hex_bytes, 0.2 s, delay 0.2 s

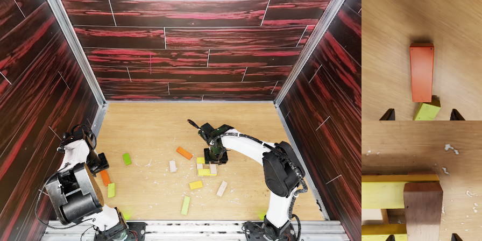R 160 822 390, 1 100 -1, 100 -1 1, 49. L -365 804 338, 0 100 0, 86 1 52, 49. Camera 881, 0 78 62, 100 0 0

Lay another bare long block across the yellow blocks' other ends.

8BF9337C48007F4947710800800800800800800727
